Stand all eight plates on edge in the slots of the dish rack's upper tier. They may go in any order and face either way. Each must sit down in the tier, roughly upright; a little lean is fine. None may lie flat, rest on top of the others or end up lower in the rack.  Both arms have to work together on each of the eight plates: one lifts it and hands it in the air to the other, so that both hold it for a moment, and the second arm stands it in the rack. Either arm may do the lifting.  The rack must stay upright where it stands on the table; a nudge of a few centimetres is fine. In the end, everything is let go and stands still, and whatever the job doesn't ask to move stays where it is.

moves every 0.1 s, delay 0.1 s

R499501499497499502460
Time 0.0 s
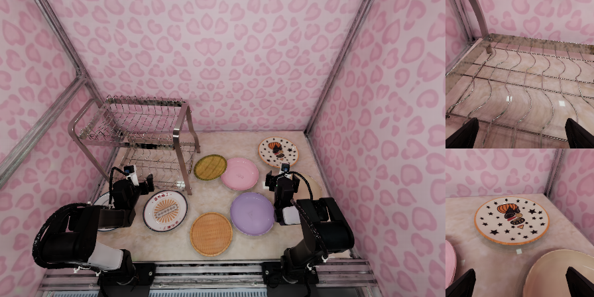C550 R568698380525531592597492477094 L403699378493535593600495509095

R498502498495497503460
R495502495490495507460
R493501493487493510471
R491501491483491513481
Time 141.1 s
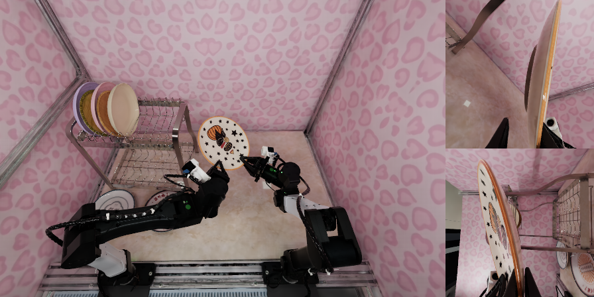C550 R516656370415490551490599503006 L494650359511518598556417509030

L500488512
L500488510
L500488508
L500488507
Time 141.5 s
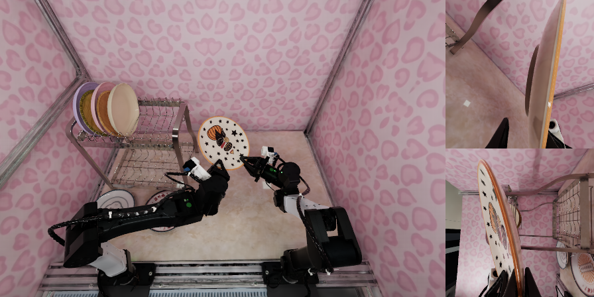C550 R516656370415490551490599503006 L494650361512518598556417509030

L500488507
L499488506501499499470
L499488506501499499470
L495493505501498501488
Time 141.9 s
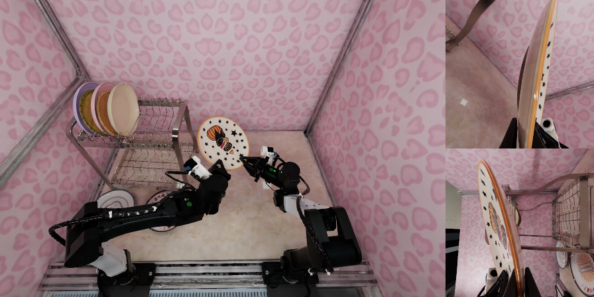C550 R516656370415490551491599504006 L496648361513517598554416507010

R500502499 L495498504501498502493
R499502498 L495498503501498502493
R499502498 L495499503500498502493
R499502498 L495499502500498502493
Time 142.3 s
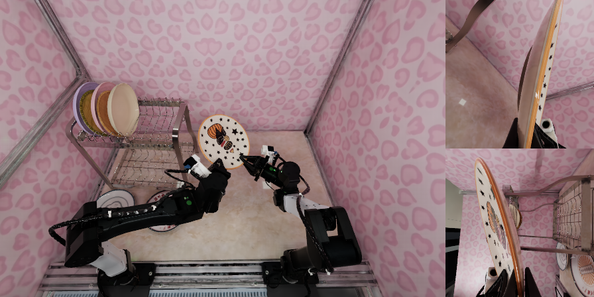C550 R516655371415489551491599505006 L496647362514517598553416507008

R500502498 L495499502501498502493
R500502498 L495499502501498502493
R499502498 L495499502501498502493
R499503498 L495499502
R499503498 L496499501
R500503498 L496499501
R500503498 L496500501
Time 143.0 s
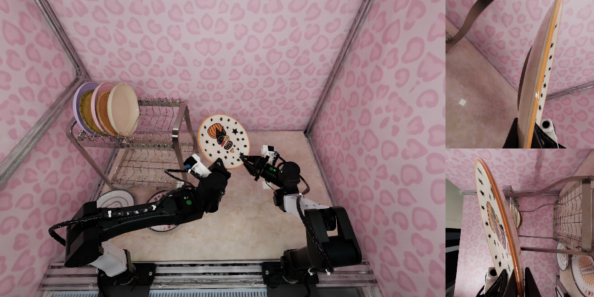C550 R516655371415489552491599505006 L496647362514517598554416507008

R500503498 L496500501
R499503498 L496500501
R499503499 L496500501
R500503499 L496500501
R500503499 L496500501
R500503499498500500527 L496501501
R500504498498500500527 L496501501
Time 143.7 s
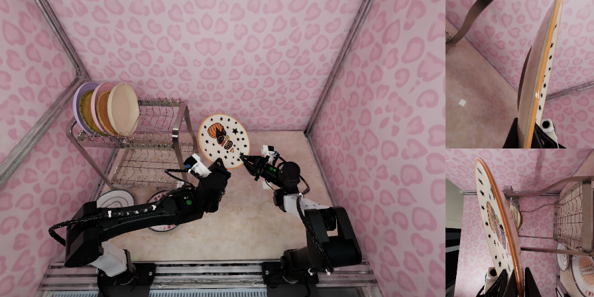C550 R516655371415489552490599505006 L496647362514516598554416506008

R503503498500500500519 L497500500
R506504498 L508497495500502493493
R517504492503501499500 L513496494500505491493
R527508487502501498500 L516493494500506489493
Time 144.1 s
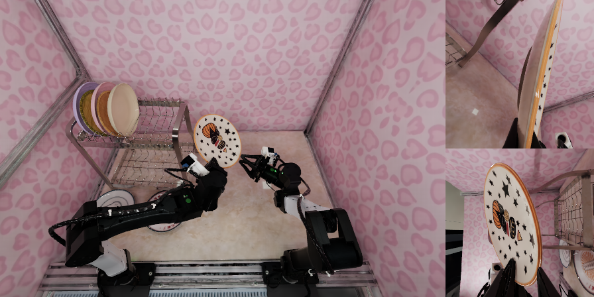C550 R517655369415489551488599501031 L490649364504518598562423511008

R532515482 L514490495500506489493
R531519479502499498500 L513489496501505491493
R519517483502497498500 L511488496501505493493
R501520487502494496500 L506478499501503497493
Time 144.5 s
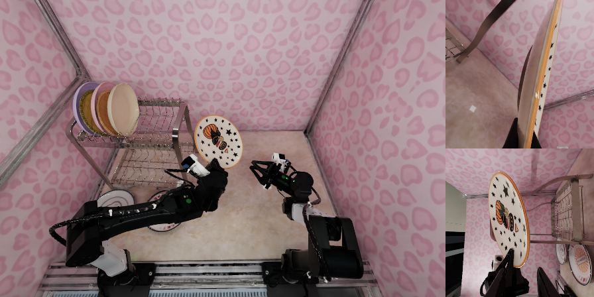C550 R528659364416490553488599501031 L491650364506518598560421511008

R487523490502493494500 L502469501502502500493
R474532492499492492500 L496456503502501504493
R467537494498492490500 L491447505503501507493
R473533499498495491500 L491454504503501507493
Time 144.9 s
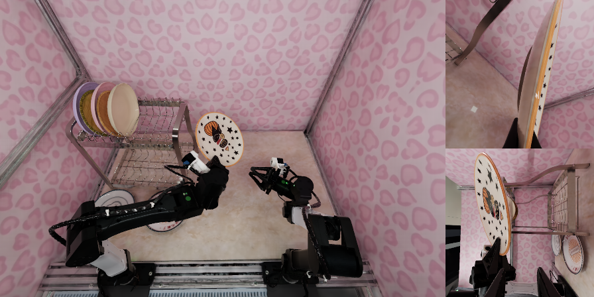C550 R524663359412492546492600501031 L492644364507518598562423510008

R476534502497498491500 L485453505503500509493
R477535504497500490500 L481450504502499510493
R476535504496499490500 L479446504503499510493
R477536503496500489500 L476441504504499510493
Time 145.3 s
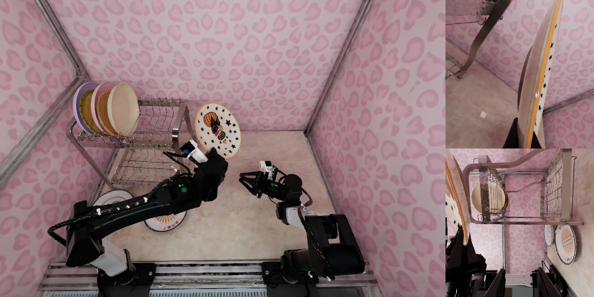C550 R515669356408498538498600499031 L490635366504518598571430510008

R477535504497500489500 L473443504503498511493
R476533503498500488500 L470442503503498512493
R483527506499501490500 L476452501503498508493
R484525506500501490500 L474456501503498509493
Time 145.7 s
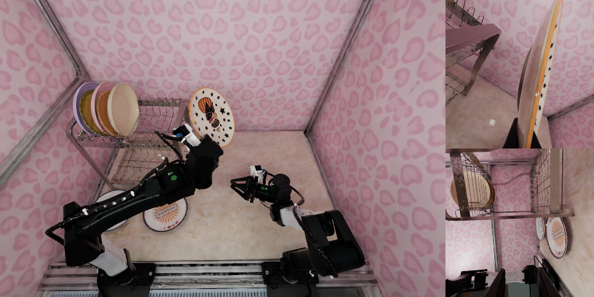C550 R506676353406507533505600495031 L484621369500516599578438510008

R482526505500501489500 L472457501502498511493
R476529502499499488500 L468450502503498512493
R482525503500500489500 L474455501503499507493
R482526504500501489500 L473458501503499508493
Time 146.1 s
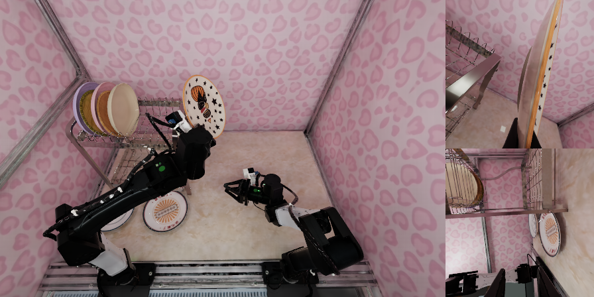C550 R500681351406514530512599493031 L478611371495515599584448512007

R481527503500501488500 L472462501501499510493
R476529500499499487500 L468458502501499512493
R482525502500500489500 L474464502502499508493
R483526502500500489500 L475470502501500510493
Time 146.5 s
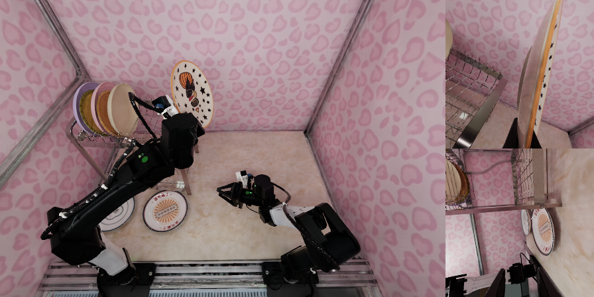C550 R493686349406521527519598491031 L469600372490513599588456515007

R481528501500500488500 L474476504498500512493
R476529498500499487500 L469472504498500514493
R482524500501499488500 L475474503499501509493
R483525501501499488500 L473479502498501510493
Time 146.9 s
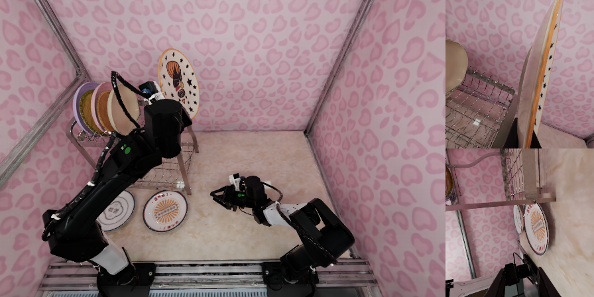C550 R488690347407527525525596489031 L461593374485512598592465518007

R481528500501499487500 L472484503497501512493
R476532497500498486500 L466485505495501514493
R482528498500499488500 L475488504497501511493
R483528499501499487500 L474491503496502511493
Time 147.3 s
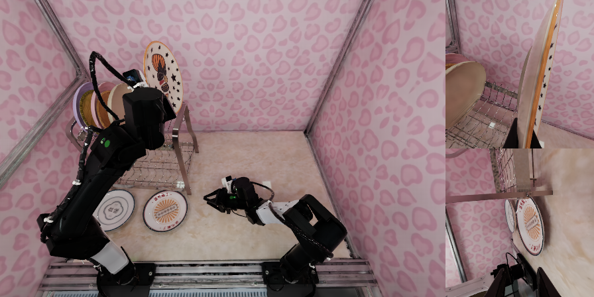C550 R480695344409536521534593488031 L447587376478513597595479524007

R481528499501499486500 L472496503494502512493
R475531496501497485500 L465496503493502513493
R474534494500497485500 L458497502493500512493
R476536494500497484500 L460501502493501512493
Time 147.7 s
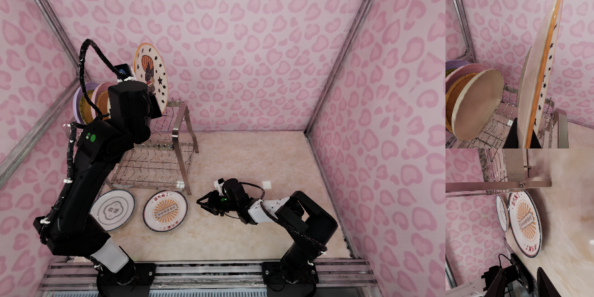C550 R473699342411543518541590488031 L436589378472518594596495529007

R478535495500497484500 L465503501493502511493
R483530497501498486500 L470504499494503510493
R489526499501498488500 L475502497495503508493
R495525500501499489500 L480500496497504506493
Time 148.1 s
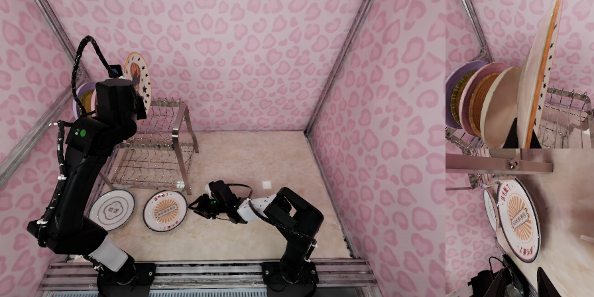C550 R465704339415551514549586487031 L423594381465526590594513532007

R496524500502498490500 L484497496499504504493
R497522500502498491500 L487495496501504502493
R497520500502498492500 L492489495503504500493
R499518501502498493500 L494487495504503499493
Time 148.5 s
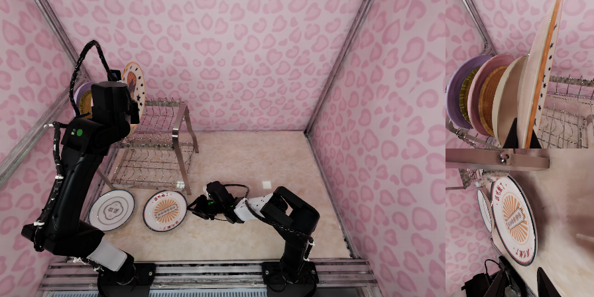C550 R463706339417554513552584486031 L417599382463531588592523531007

R499516501503498494500 L495485495505503499493
R500516501503498494500 L494487495505502499493
R499516501503498494500 L493488495505502499493
R500514500502498495500 L493488495505502499493
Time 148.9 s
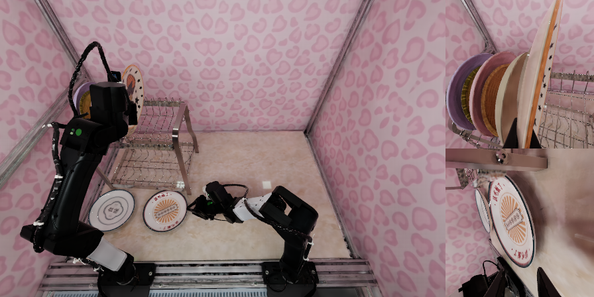C550 R463707339417555513554583487031 L415601382462533587592527530007

R500508500502499497500 L494485495506502498493
R501503500 L496481495508502497494
R500500501 L499479495508502496494
L500479495509502496494
